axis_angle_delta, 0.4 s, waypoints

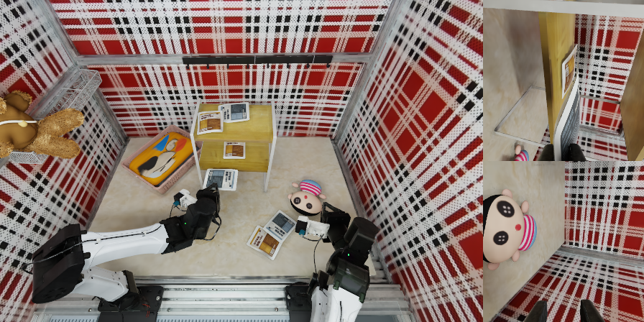R 219 -333 217, 92 2 -38, 38 1 92, 25. L 307 34 214, 95 -17 -25, 25 -2 97, 8. Camera -117 -64 881, 63 0 -77, 0 -100 -1

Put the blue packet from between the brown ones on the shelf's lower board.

right position: 0.0 0.0 0.0; gripper: 2.6
left position: 10.8 1.3 -0.4; rotation: 0.31 0.11 0.94 7.3; gripper: 0.0
